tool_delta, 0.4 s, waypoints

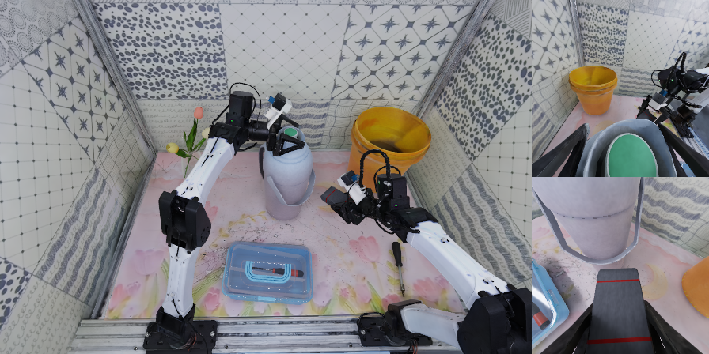R 239 692 467, -53 60 60, 73 -4 68, 53. L 95 522 584, 99 16 1, 3 -12 -99, 86. Camera 885, 0 77 63, 100 0 0

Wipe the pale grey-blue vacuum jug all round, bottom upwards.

R499510514496510500488 L535509474502509508501
